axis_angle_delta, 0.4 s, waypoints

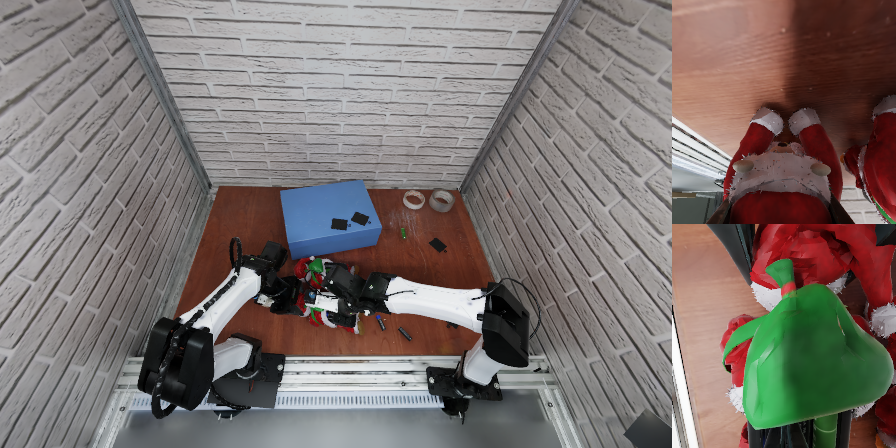R 145 77 99, 10 38 -92, 99 -7 8, 4. L 160 174 91, -2 -55 -84, 100 -5 1, 48. Camera -135 83 886, 61 1 -79, 7 -100 4

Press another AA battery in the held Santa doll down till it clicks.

right position: -0.2 -0.6 3.2; rotation: 0.16 0.87 0.47 1.0; gripper: 0.4
left position: 0.0 -0.3 0.1; rotation: -0.98 0.17 -0.13 1.3; gripper: 4.3
